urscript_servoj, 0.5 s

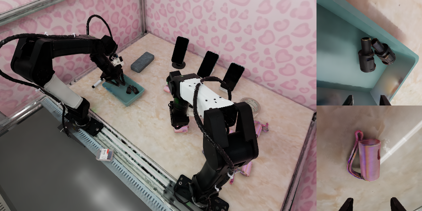R joints 48 94 68 -64 -1 102, 192 -93 81, -1 1 -100, -81 -59 0, 40. L joints 5 76 48 -54 25 -19, 237 256 82, 15 -41 -90, 35 -83 43, 28. Camera -169 -224 733, 49 31 -81, 53 -84 0
servoj([0.8341, 1.6400, 1.1925, -1.1254, -0.0115, 1.7740]) # right
rq_move(143) # right
servoj([0.0839, 1.3245, 0.8353, -0.9507, 0.4353, -0.3264]) # left
rq_move(177) # left

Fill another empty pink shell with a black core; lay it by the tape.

servoj([0.8362, 1.6571, 1.1988, -1.1236, 0.0005, 1.7761]) # right
rq_move(145) # right
rq_move(174) # left
